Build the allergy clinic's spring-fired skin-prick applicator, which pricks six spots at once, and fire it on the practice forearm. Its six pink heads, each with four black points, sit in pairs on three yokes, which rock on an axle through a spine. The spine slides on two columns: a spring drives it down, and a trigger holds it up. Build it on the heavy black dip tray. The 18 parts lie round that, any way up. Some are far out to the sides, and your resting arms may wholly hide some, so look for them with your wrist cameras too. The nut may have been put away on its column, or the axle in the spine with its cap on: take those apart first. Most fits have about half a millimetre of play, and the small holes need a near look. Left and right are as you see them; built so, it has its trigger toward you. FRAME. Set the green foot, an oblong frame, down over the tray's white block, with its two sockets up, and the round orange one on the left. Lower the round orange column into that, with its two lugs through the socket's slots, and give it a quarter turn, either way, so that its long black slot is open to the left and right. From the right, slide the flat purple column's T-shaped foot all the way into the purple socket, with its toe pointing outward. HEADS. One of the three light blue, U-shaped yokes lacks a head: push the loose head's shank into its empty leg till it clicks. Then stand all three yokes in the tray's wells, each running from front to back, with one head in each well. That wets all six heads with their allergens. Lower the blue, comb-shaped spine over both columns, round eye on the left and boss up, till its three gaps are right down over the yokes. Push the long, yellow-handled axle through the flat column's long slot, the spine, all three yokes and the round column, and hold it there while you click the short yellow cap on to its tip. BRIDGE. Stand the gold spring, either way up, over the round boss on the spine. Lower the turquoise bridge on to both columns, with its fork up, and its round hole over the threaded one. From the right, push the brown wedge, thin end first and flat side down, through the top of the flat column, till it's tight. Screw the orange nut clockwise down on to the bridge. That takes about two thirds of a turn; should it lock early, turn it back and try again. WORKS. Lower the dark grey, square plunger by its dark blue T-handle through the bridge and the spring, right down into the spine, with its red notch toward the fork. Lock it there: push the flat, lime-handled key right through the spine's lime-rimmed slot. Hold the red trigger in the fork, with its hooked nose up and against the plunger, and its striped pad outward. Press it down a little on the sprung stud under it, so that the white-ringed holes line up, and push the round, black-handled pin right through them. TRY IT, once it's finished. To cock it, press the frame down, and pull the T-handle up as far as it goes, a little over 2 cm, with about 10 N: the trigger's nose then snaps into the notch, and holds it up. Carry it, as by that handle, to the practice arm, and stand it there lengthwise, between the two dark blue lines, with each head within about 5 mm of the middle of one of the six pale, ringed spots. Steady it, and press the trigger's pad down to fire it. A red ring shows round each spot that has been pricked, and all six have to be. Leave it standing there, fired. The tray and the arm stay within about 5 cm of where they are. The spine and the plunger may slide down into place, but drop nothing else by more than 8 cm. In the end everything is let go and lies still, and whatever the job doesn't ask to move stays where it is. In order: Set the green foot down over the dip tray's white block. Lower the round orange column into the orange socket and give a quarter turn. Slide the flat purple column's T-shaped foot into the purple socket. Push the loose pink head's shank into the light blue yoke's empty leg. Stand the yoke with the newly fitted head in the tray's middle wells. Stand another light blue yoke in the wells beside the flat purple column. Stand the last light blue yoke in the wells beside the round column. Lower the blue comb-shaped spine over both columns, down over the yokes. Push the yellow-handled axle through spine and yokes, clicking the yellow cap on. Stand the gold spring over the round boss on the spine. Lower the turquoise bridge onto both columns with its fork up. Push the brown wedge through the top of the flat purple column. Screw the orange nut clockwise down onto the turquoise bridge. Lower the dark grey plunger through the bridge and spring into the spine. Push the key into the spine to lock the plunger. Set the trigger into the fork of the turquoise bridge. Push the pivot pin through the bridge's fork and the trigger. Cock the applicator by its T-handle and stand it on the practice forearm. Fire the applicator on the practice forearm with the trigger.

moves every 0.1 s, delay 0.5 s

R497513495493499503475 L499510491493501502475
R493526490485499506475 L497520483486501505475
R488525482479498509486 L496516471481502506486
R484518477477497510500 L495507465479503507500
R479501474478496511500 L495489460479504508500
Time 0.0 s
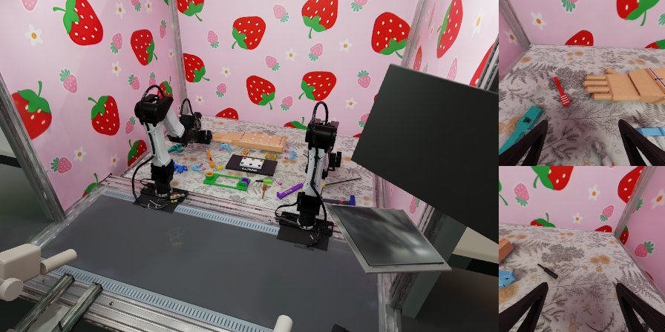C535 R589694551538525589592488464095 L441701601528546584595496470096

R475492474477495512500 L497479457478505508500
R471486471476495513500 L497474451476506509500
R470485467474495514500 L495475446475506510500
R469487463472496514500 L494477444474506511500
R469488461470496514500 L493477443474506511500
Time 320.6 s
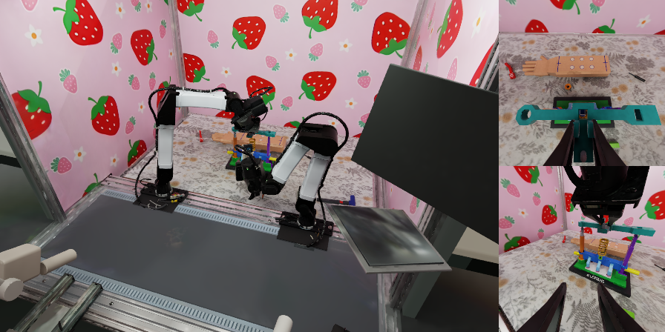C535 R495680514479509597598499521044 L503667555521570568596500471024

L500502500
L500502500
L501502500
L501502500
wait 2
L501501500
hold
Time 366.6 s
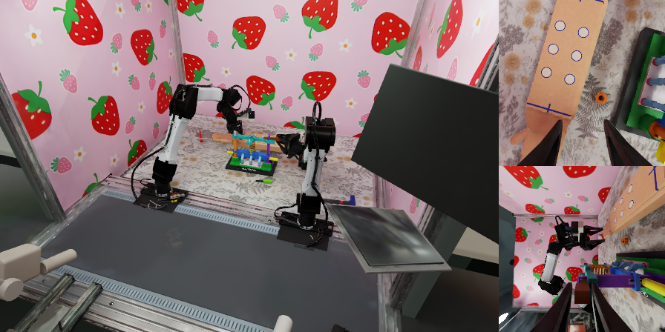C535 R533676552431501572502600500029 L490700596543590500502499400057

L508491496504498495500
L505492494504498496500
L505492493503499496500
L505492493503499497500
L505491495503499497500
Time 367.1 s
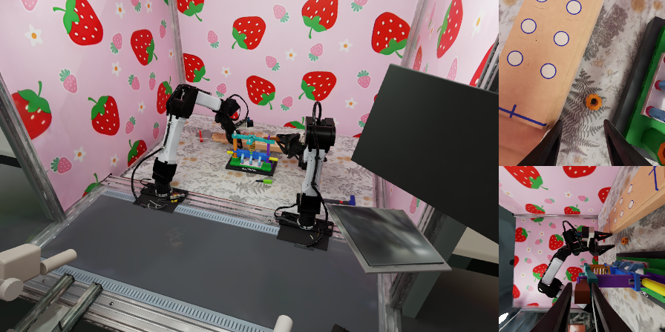C535 R533676552431501572502600500029 L490708591546589502509497400057

L504491494503499497500
L503492493503499497500
L503490495503499497500
L504488498503499497500
L505487500504499497500
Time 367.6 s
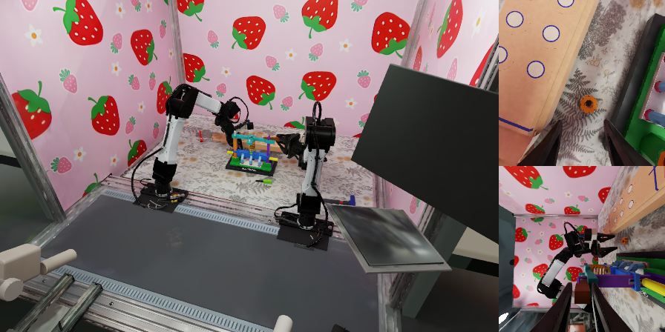C535 R533676552431501572502600500029 L490711588547588502510497401057

L505487500504499497500
L505487501504499497500
L504487500504499497500
L503488501504499497500
L502493501502499498500
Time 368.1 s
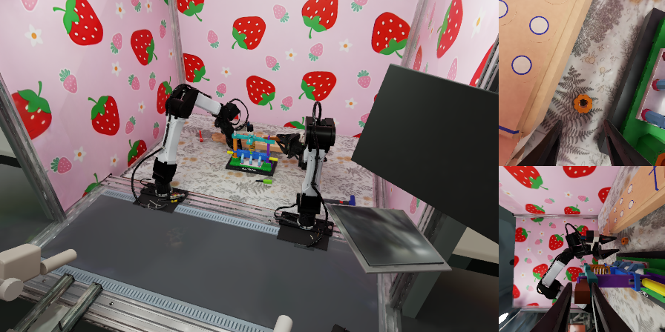C535 R533676552431501572502600500029 L490712586546589501510496401057

L501499501
L500503501
L499503500
L499503500
L499503499
L499503499
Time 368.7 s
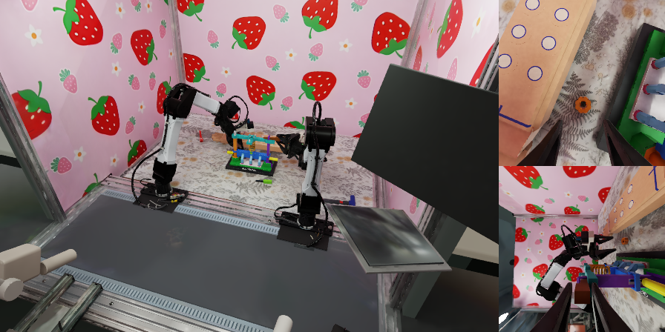C535 R533676552431501572502600500029 L491708586549587504511499401057

L499503500
L499503500
L499503499
L499503499
L499503500
L499503500
L499503499
L499503499
L499503499
L499502500
L499502500
L500502499
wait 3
L501500502501500500500
L503501504502499499500
L506507504
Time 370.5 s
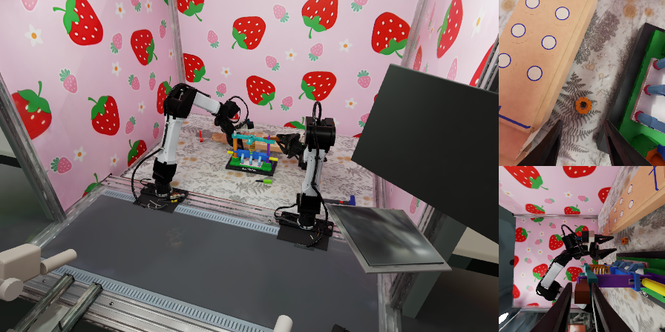C535 R533676552431501572502600500029 L491709586549587504511499401057

L509512504
L508510504
L508510503
L507507504
L508507503501500499500
L507507503
L507506502
L507504503
L508503503502500499500
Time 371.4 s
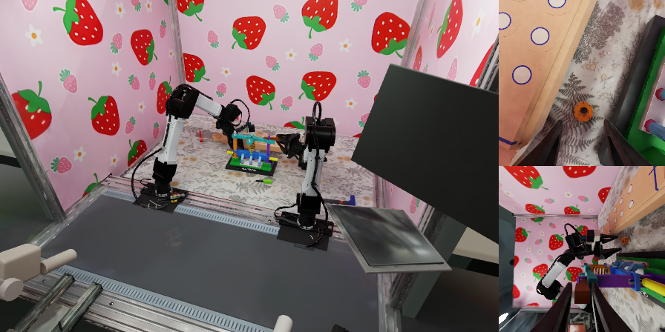C535 R533676552431501572502600500029 L492713587549587504511498401057

L506503503
L504502503
L504500502
L503499502
L503499502
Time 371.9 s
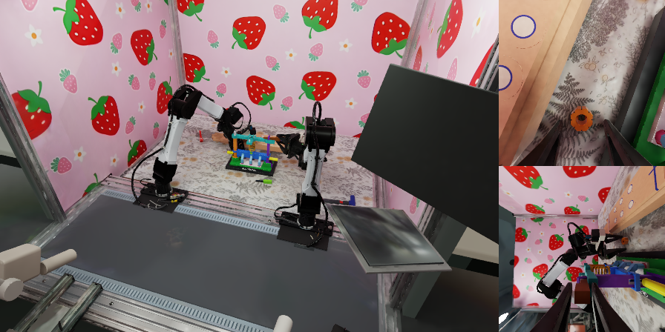C535 R533676552431501572502600500029 L494717586548588503510498401057

L503499502
L502499502
L502499501
hold
hold
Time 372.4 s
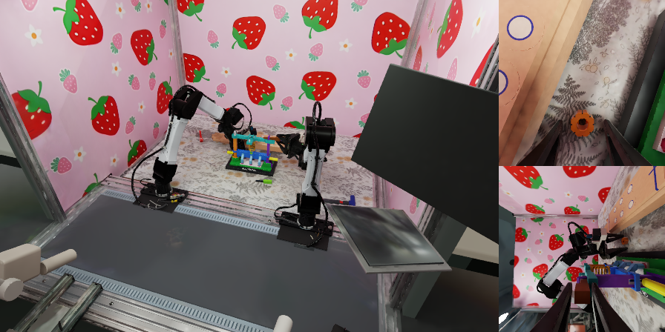C535 R533676552431501572502600500029 L494718586548588504510498401057

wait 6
L500499501500500499460
L500499501500500499460
L499499500500500500462
L500499500500500500475
L500499500500500500475
L500499500500500500475
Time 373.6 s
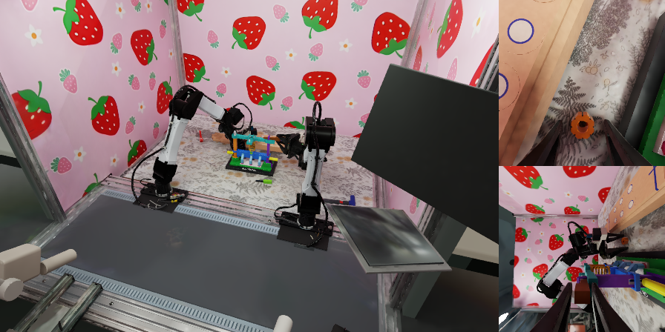C535 R533676552431501572502600500029 L495718587548587504511499401038

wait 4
R501500496500498500500 L498497498498500501490
R502500492500497500500 L496495495497500502490
R508501485500497499500 L495487494496499503490
R513500480501498498500 L494480492496498504490
R514497479506500494500 L496471497495494505490
R511495481510501490500 L499464500494490507490
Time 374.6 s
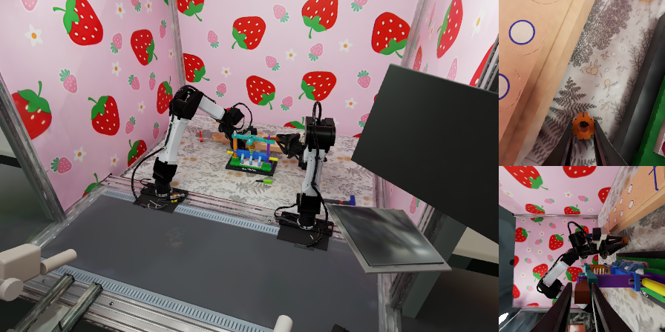C535 R533676552431501572502600500029 L495717587548587504511499401026

R504495483513501486516 L505457505494486508490
R499495485514501484516 L508457506493483509490
R497496489512501486509 L503474501492485509490
R497497490512502485500 L498483495490482511490
R497499490513503483500 L495484490489479513490
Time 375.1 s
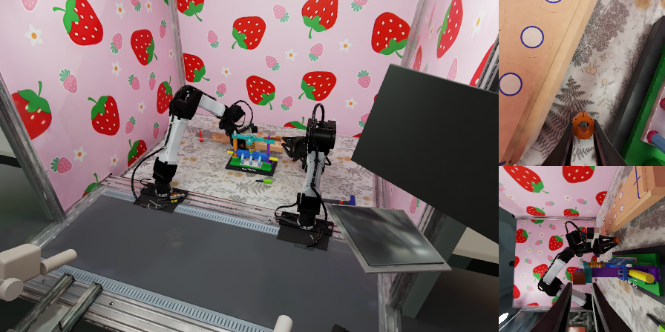C535 R539677547432502574503600500029 L495713587545589502514495401026

R499499492511503486500 L495485491492482511490
R499498493513503484500 L495477489494480510490
R498500493514504482500 L490475485494477511490
R497499491516505479500 L488470482496473511490
R496498491518505477500 L486468478497471511490
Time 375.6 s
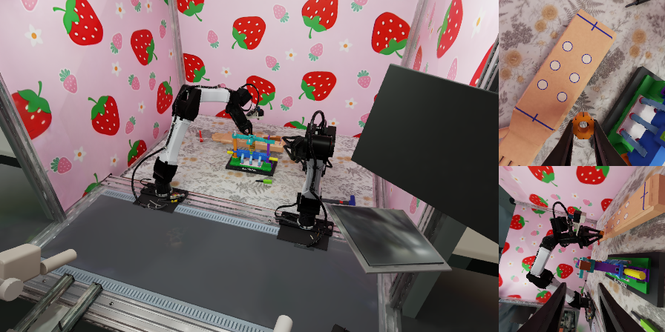C535 R539674542434502575520597515045 L502695592541591508531494405026

R497499492517506476500 L481471474497470510490
R498501493517506476500 L478468474499468509490
R498502494516506476500 L475467474501468508490
R498503495515506476500 L474462474503468506490
R498503496515506475500 L473459475506468503490
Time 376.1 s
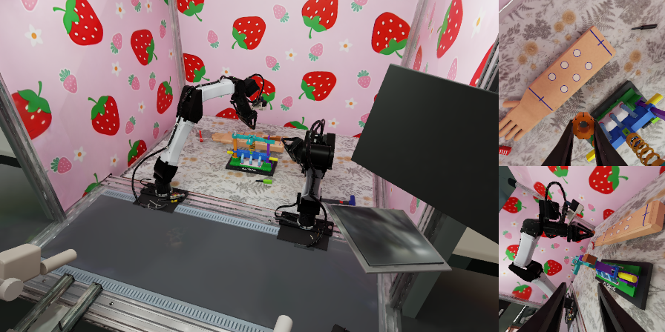C535 R538673538438502578540587530045 L505682589532594514554494416026

R498503496515507475500 L472458476508468501490
R498504497515507475500 L471462478509469499490
R498505497514507475500 L471468480510470498490
R499504499514507475500 L470478483510471498490
R499502499514508475500 L471485485510472498490
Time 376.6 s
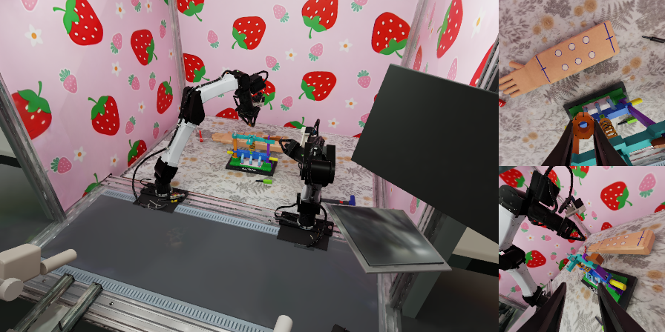C535 R536670534443501582565561545045 L502671578517596522581499442026

R498501500514508475500 L472492489511474497490
R498500500515508475500 L475495493511476495490
R499499502515508475500 L476500495511479495490
R500499502514509474500 L479502497511482494490
R499498503515509474500 L482507498510487496490
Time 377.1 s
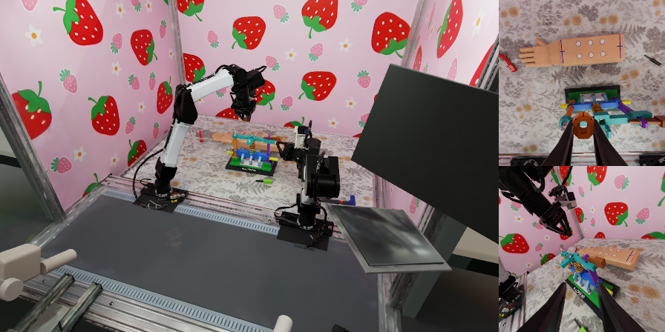C535 R534670532448500585582529550045 L496662568510593534596500471026

R498496503515509474500 L486509499508491497490
R498496504515509474500 L488509502507495499490
R498495504516509474500 L489508502505497500490
R498494505516509474500 L491501503505498500490
R498494506516510475500 L493496503505498500490
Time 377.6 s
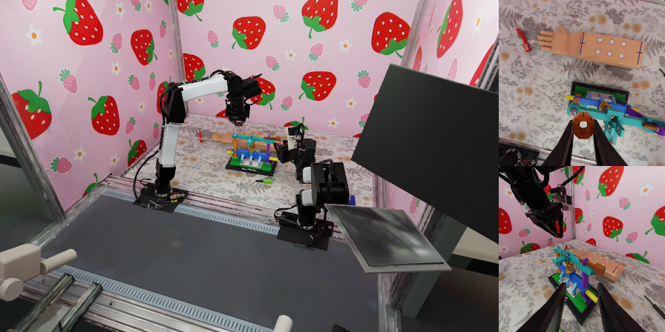C535 R531668531453498588588494547045 L488666563504591542600500493026

R497494506516510475500 L492494502504499501490
R497493506517509475500 L491494502504499501490
R497493506516509475500 L491495501504499501490
R497494506516509475500 L491495501504499502490
R496496506515509474500 L492494501503499501490
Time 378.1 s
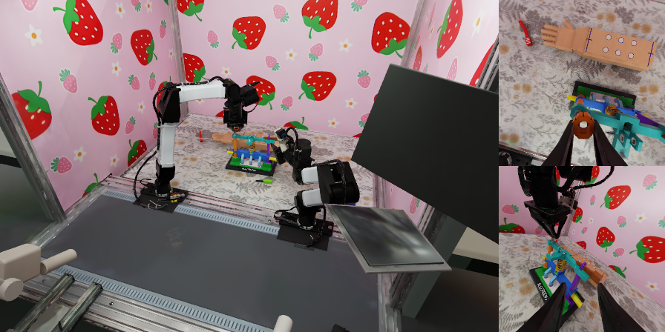C535 R527668532458497591583459538045 L487671563503590544600499496026

R496498507515509474500 L495495501
R497498507514509474500 L496498500
R496497507514508475500 L497500500
R496495508514508475500 L498502499
R494494509514507476500 L498502499
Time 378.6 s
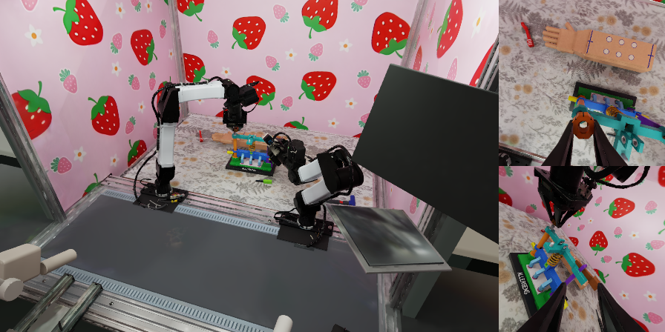C535 R523672534462499593566430526045 L485671563502588547600499497026

R493491511514507477500 L499502499
R492487512515506478500
R491483514515506479500
R490484514514505481500
R490486514513505483500
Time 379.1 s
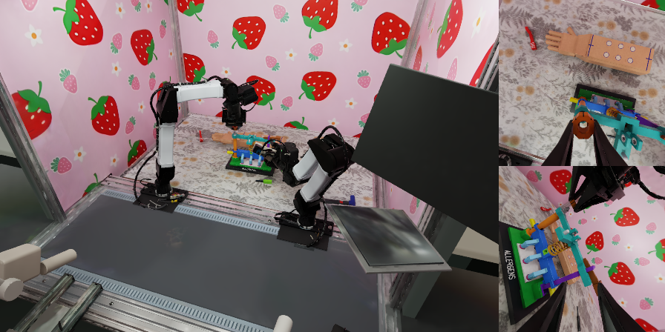C535 R520679537468503595539409516045 L485670564502588548600499497026

R489489513511504485500
R492487510509503490500
R494486510508502495500
R495487510506502498500
R494491511504501499500
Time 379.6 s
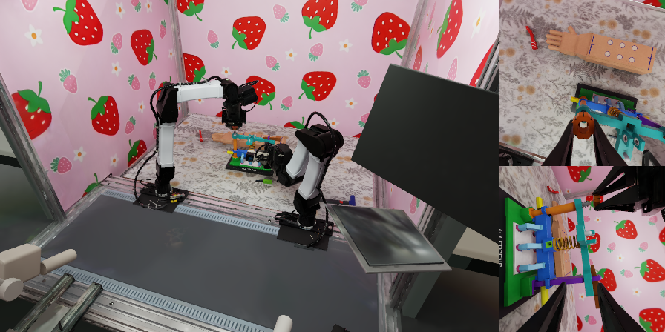C535 R516682541472503596510401506045 L484670563502588548600500497026

R494491510504501499500
R495490510504501500500
R496490511503501501500
R497489512503501502500
R497489510503501502500
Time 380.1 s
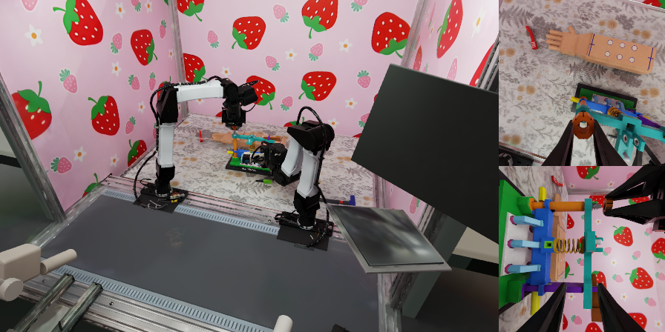C535 R514683544474502597499400502045 L484670563502588548600500497026

R497493507
R497494504
R497493504
R497493504
R497492504
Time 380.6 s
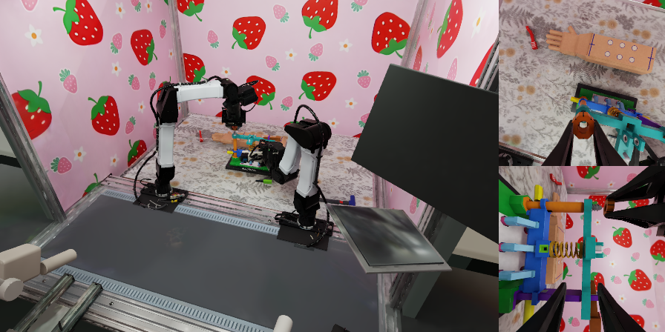C535 R513682547475501597498400501045 L484670563502588548600500497026

R498494503
R499496501
R500498500
hold
hold
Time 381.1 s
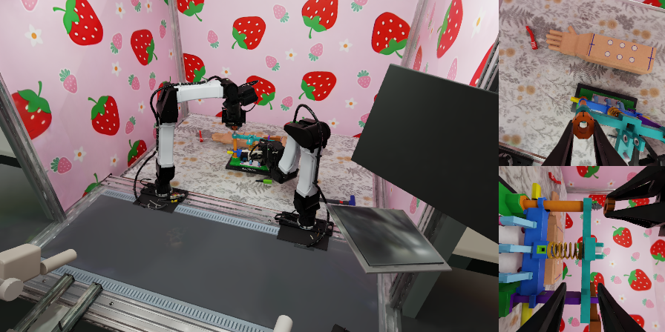C535 R512681548475501597498400500045 L484670563502588548600500497026

hold
R499499502 L500501500
R498500503 L500502500
R498500506 L499502500
R498501507 L499502500
R499500507 L500503500
R499501508 L500503500
R499501508 L499503500
R498502508 L499503500
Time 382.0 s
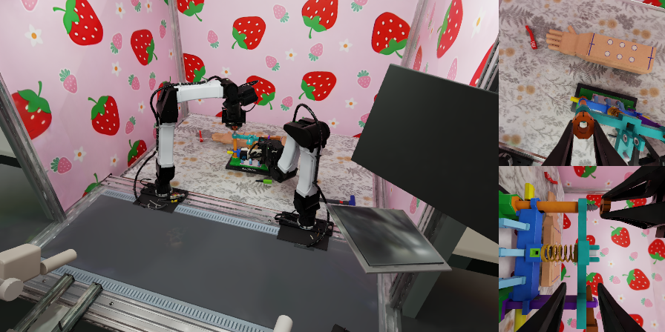C535 R511680549475499597499400499045 L484670563502588547600500497026

R498503508 L500503500
R498503508
R497503507
R496503507
R497505508
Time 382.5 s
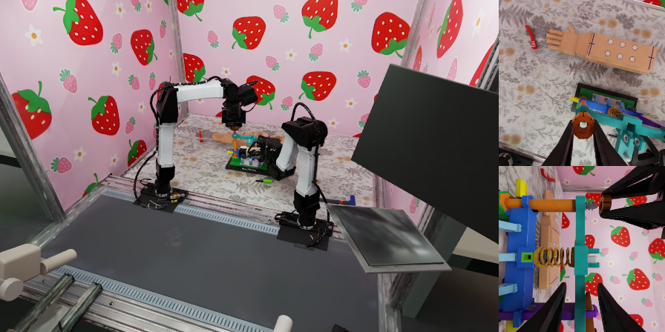C535 R511679552476498597500400498045 L484671563501588547600500497026

R497506507 L500500500
R498507504
R497507501498498498500
R497508500498498498500 L499500500
R498508500498498498500
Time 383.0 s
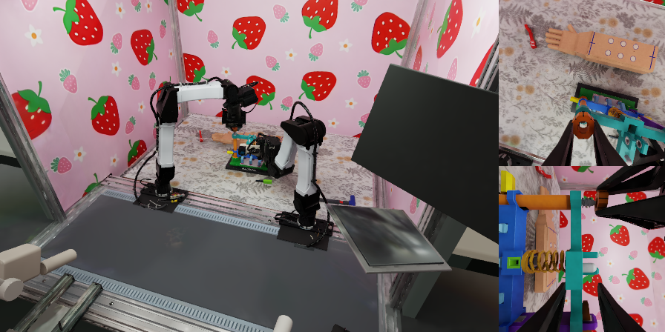C535 R511678556477497597500400497045 L484671563502588547600500497026

R498505500 L499501500500500499490
R499503500 L500500500
R499503500 L500501500
R499503500 L501500500
R500503500 L500501500
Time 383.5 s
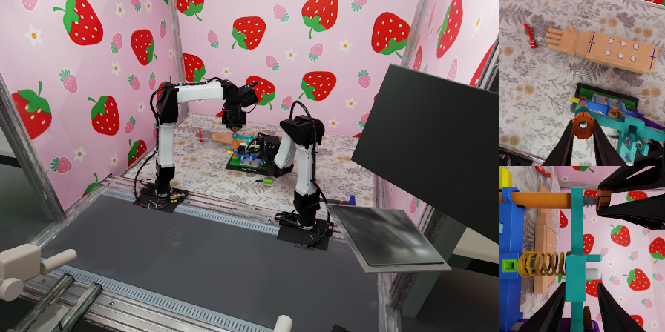C535 R510679557477497597500400497045 L484672563501588547600500497026

R500503500 L500501500
L500501500
L500500501
L500500500
L499501500
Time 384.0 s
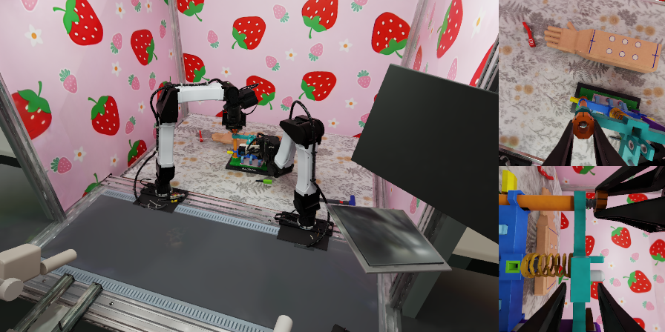C535 R510680557475498597499400498045 L484673563501588547600500497026

L499500500
hold
hold
hold
R501499500500500501460
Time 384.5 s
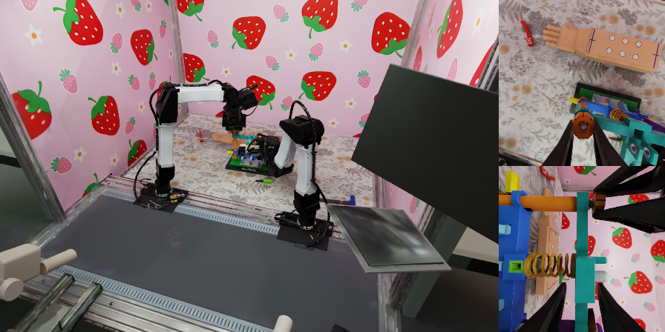C535 R510680557475499597499400498045 L485675563502588547600499497026

R500499500500500501460
R500499500500500501475
R500499500500500501487
R500499500500500501487
R500499500500500500487
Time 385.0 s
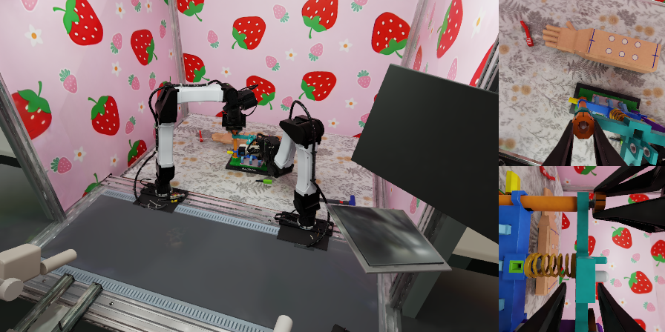C535 R510680557475499597499400498035 L485675563502588547600499497026

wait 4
L500502500
L500504500
L500503500
L500503500
L500503500
L500503500
L500503500
L500503500
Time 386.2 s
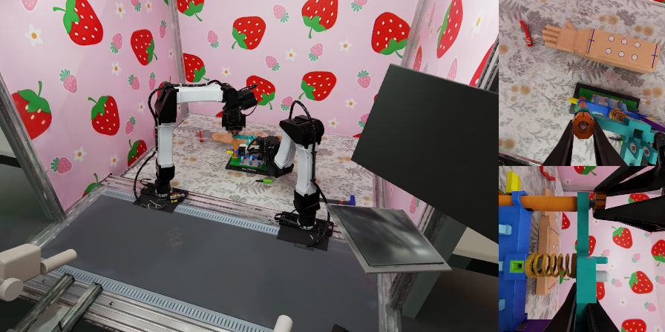C535 R510680557475499597499400499013 L485675563503588547600498497026

L500503500
L500503500
L500503500
L500503500
L500503500
L500503500
L500503500
L500503500
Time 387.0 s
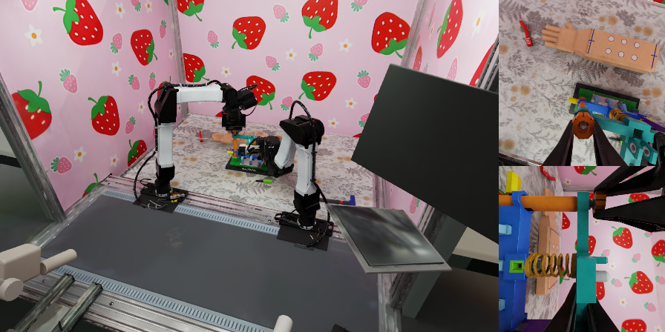C535 R510680557475499597499400499014 L485675563503588548600498497026

L500503500
L503501501500506501490
L506498501500513501490
L506498501500519501490
L506498501500522500490
L506498500500524499490
L506498500500526500490
L506498499500527500490
L505498499500527500490
L505499498500527500490
L505499498500527500490
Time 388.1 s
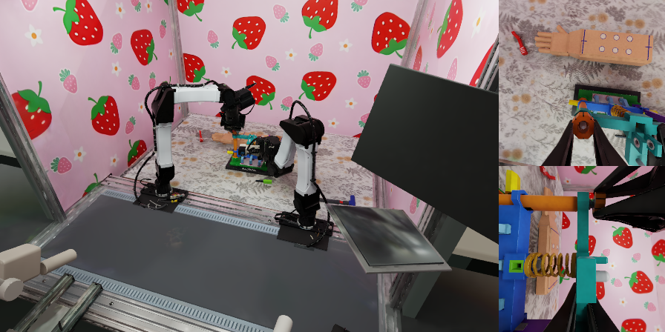C535 R510680557476499597499400499014 L485675564510588547598500478026

L504499498500527500490
L504499497500527500490
L504499497500528500490
L504499496500528500490
L503499496501528500490
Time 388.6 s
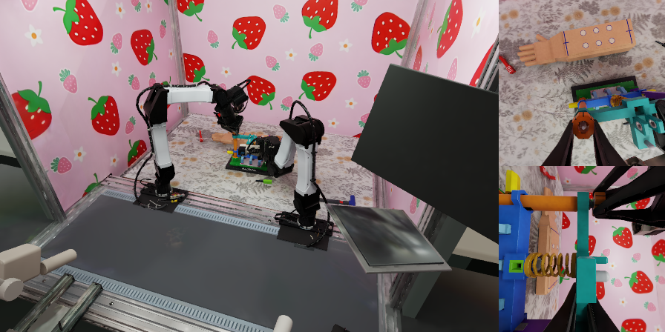C535 R510680557476499597499400499014 L485675563522588542588500453026

L503499495501528500490
L502500495501528500490
L501500495501527500490
L501500495500527500490
L501500495500527501490
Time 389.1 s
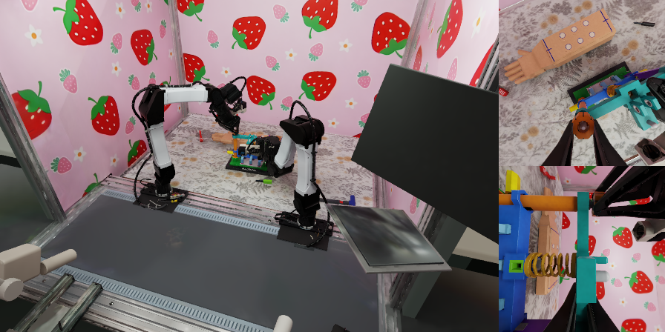C535 R510680557476499597499400499014 L484675564535588532568500427026

L500500495500527501490
L500500495500527501490
L500500494500527502490
L499501494500527502490
L499501494500527502490
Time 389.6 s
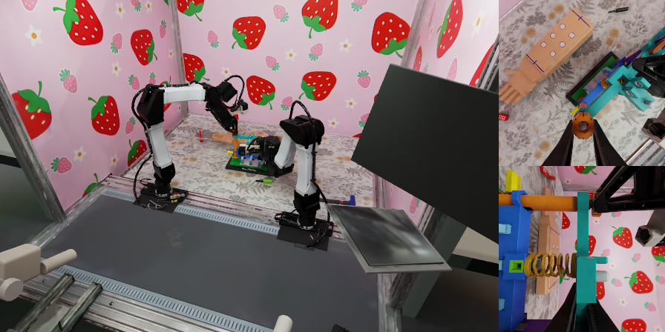C535 R510680557475499597499400499014 L484675563543588520543500410026

L498501494499527502490
L498501494499527502490
L497501493499527502490
L497501493499527502490
L496501493499527502490
